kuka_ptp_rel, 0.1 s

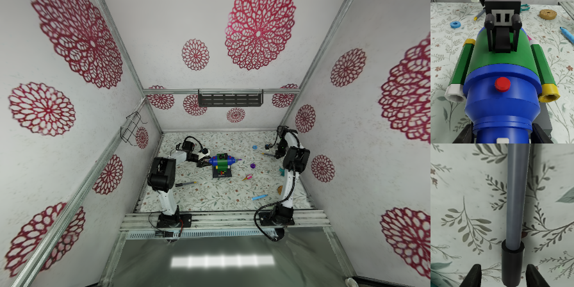R joints -18 142 126 -80 3 -88, 440 -453 35, -6 -4 -100, 94 -33 -5, 40. L joints -9 108 65 -24 62 64, 350 96 110, 3 -91 -42, -100 -3 0, 51. Camera -137 65 878, 65 -1 -76, -2 -100 0

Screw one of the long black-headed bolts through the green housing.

R: PTP_REL {A1 -0.07, A2 0.10, A3 -1.10, A4 1.08, A5 -0.12, A6 -0.05}
R: GRIP(38.9)
L: GRIP(9.9)
